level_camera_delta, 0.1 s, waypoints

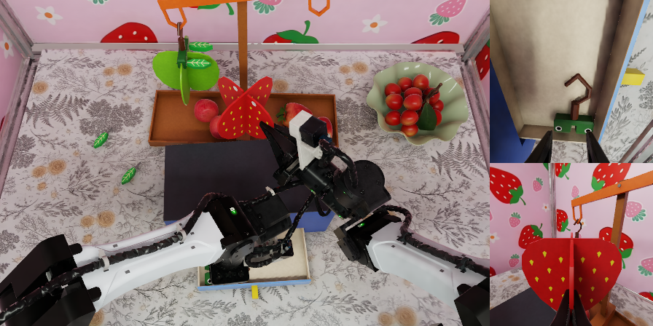R 33 600 351, -71 -12 70, 70 -1 71, 3. L -42 801 170, -7 100 3, 12 3 -99, 34. Camera 867, -1 90 43, 100 1 0

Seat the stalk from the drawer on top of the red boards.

R500500499500500500497 L492503495496504510499
